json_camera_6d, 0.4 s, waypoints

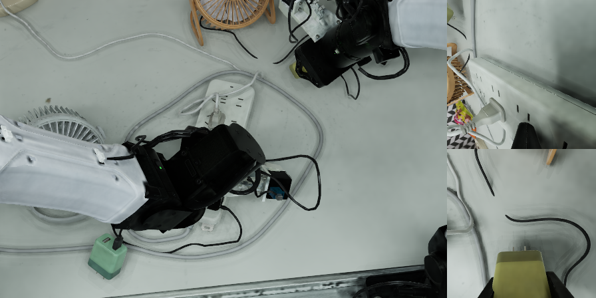R 137 -134 808, -27 8 96, 78 -57 27, 40. L -13 2 751, 18 -30 94, -18 92 34, 0. Camera 701, -1 -48 -88
{"right": {"position": [0.137, -0.134, 0.808], "rotation": [-0.570, -0.817, -0.091, 0.775, -0.571, 0.271], "gripper": 0.040}, "left": {"position": [-0.013, 0.002, 0.751], "rotation": [0.967, 0.231, -0.112, -0.182, 0.924, 0.336], "gripper": 0.000}}

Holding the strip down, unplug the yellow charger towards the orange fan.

{"right": {"position": [0.139, -0.163, 0.825], "rotation": [-0.426, -0.863, -0.272, 0.831, -0.492, 0.260], "gripper": 0.010}, "left": {"position": [-0.013, 0.002, 0.751], "rotation": [0.967, 0.231, -0.112, -0.182, 0.924, 0.336], "gripper": 0.000}}
